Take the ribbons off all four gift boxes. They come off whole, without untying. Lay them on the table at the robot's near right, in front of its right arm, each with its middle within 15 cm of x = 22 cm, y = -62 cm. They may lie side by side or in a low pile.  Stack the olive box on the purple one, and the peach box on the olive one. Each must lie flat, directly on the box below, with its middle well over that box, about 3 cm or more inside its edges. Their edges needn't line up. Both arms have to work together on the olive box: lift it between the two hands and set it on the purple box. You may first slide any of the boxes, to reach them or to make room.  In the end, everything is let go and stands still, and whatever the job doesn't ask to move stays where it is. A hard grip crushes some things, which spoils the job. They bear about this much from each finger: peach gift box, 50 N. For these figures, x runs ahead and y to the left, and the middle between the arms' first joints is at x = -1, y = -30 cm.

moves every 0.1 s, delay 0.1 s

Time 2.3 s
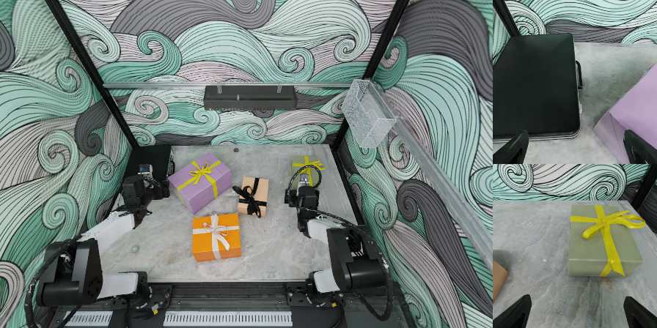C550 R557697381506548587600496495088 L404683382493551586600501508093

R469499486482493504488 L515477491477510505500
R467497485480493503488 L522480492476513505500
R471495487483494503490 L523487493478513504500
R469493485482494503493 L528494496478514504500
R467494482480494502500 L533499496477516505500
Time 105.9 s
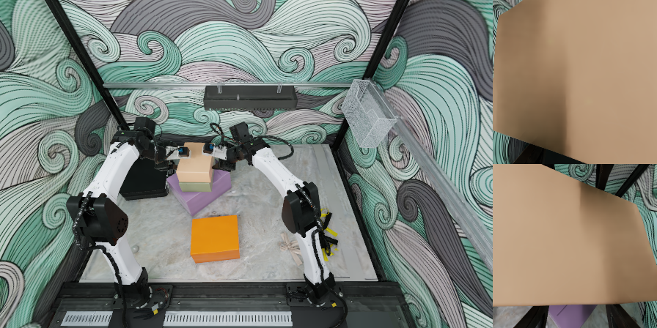C550 R465666393422559521500467594057 L433663392548580537501542409056

R509503502504497502500 L485509493495501493500
R516499502505497503500 L479510492494500495500
R521490503506499503536 L476507488493498497537
R527483506507501502536 L474503484491497499537
R529476504508503502519 L472499476491496500520
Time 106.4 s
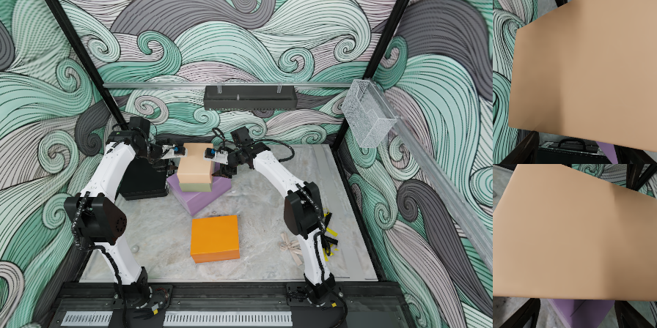C550 R466668388420559514495470595092 L432660393555574539500546411092

R534475502508504501500 L469498469490496502500
R535479497507504500500 L468502461489496502500
R532483497506504499500 L471507460488497503500
R529490497505504498500 L473513462486497502500
R524496504504504498500 L477523469484496502500
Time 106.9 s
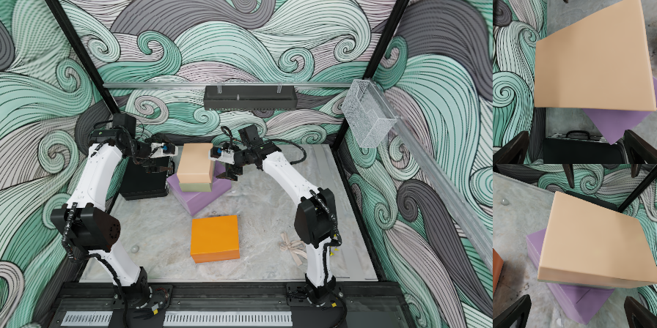C550 R472658381418555515495466594092 L428649385556570544499553415092

R524500506503505497500 L478528472483496502500
R523500508503505497500 L478529474483495502500
R524500507504505497500 L478526474484495502500
R523498507504505498500 L478524474484495502500
R523497508505505498500 L479523475485495502500
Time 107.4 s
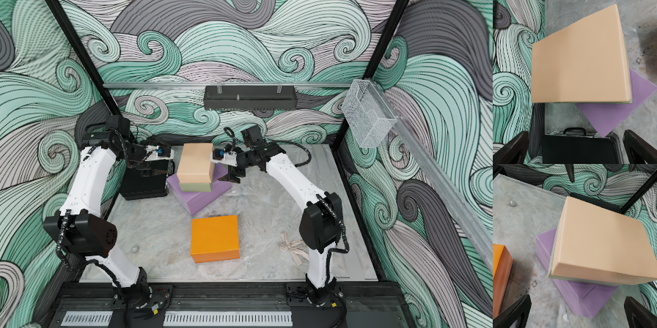C550 R474657377418556514494467594092 L426648382556571543499552415092

R522497509504505498500 L479525475484495502500
R522499509504505498500 L479526476484495502500
R521500510504505498500 L480526477484495502500
R520502512504505497500 L481527480484495501500
R518502514504505497500 L482528482483495501500
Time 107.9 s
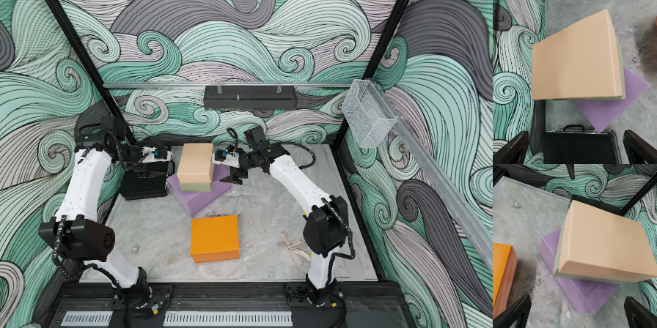C550 R476655374418556514494467594092 L425646378556571543498553415092

R517503515504505497500 L482529484483495501500
R517502516504505498500 L482529484483495501500
R517501516505505498500 L482529485484495501500
R514502514504505498500 L482529486484494502500
R509501510504504498500 L486526487485495502500
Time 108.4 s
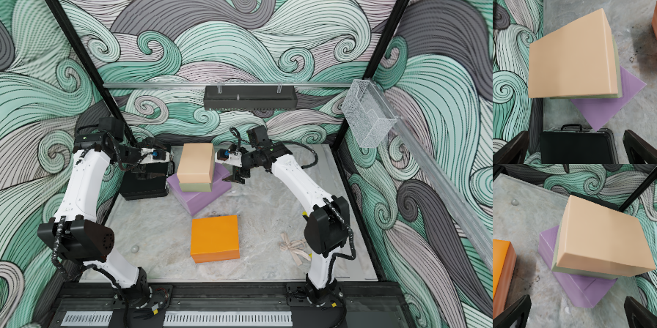C550 R480656377419556517496466594092 L423649377555572542500550413092

R503500506503502499500 L491520489488497502500
R501499504 L494515492491498502500
R500499503 L496513496493499501500
L498509498496499501500
L499504500
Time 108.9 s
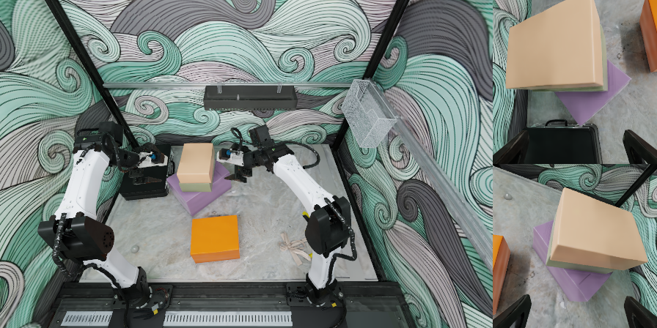C550 R480655378420557520497463593092 L421653374553577535501541409092

hold
L500497501
L500497501
L500497501
L501497501
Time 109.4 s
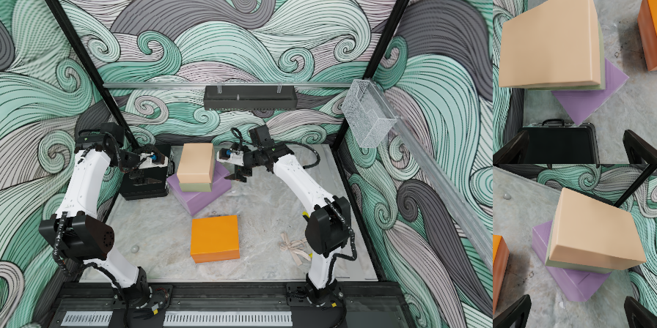C550 R480655378420557520497463593092 L421654374553577535501540408092

L501497501
L500497501
L500498501
L501498500
L501498500
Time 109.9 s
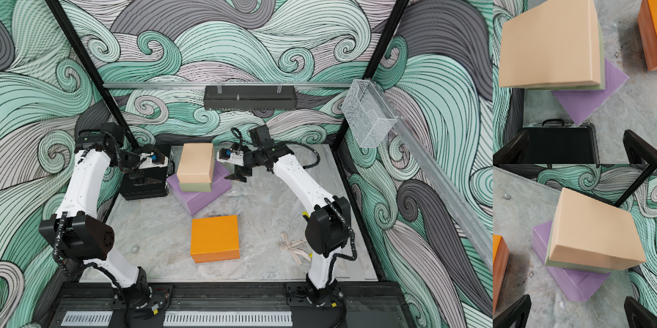C550 R480655378420557520497463593092 L421654374553577535501540408092

L501498500
L500498500
L500498500
L500498500
L501498500
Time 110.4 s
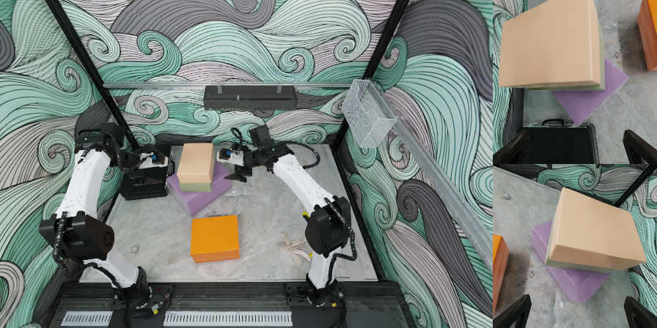C550 R480655378420557520497463593092 L421654374553577535502540408092

L501498500
L501498500
done
